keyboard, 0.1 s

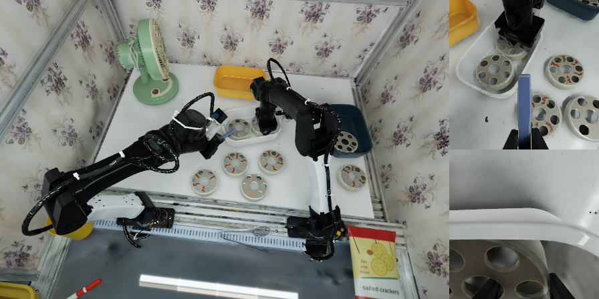R 171 856 577, 7 100 0, 18 -1 -98, 40. L -14 687 425, 62 62 48, 62 0 -79, 10. Camera 894, 0 87 49, 100 0 0

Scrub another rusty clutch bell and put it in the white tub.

R> f1 s1 z13 L> x10
